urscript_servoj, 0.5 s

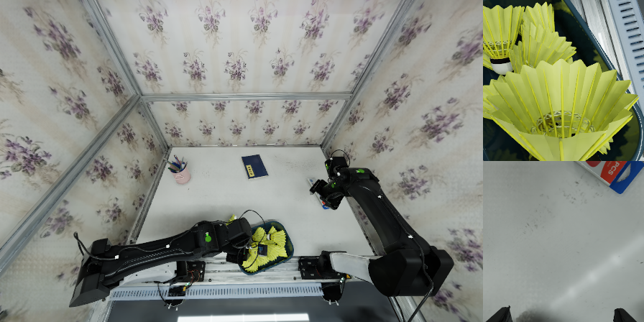R joints -2 76 69 -73 0 44, 248 -308 164, 19 0 -98, -70 -70 -13, 67. L joints -73 66 46 -39 11 27, 57 18 124, -2 -54 -84, -98 19 -10, 25. Camera -58 53 791, 65 -2 -76, -2 -100 1
servoj([-0.0301, 1.3309, 1.2124, -1.2745, 0.0043, 0.7669]) # right
rq_move(64) # right
servoj([-1.2724, 1.1491, 0.8081, -0.6727, 0.1959, 0.4760]) # left
rq_move(185) # left

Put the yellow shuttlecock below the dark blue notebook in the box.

rq_move(62) # right
servoj([-1.3192, 1.1478, 0.6808, -0.4507, 0.1631, 0.4577]) # left
rq_move(214) # left
